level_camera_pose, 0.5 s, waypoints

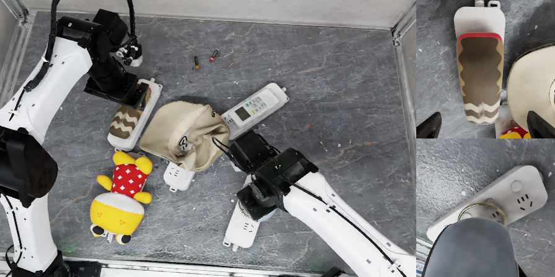R 117 743 124, 0 100 0, 84 0 55, 44. L -205 730 368, 10 99 -4, 92 -10 -38, 94. Camera 841, 0 94 34, 100 0 0
R529686281500600500584500555044 L449683342510599496592490462094

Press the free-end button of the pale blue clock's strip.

R552674283500600500588500547039 L478677327510599501576493436082
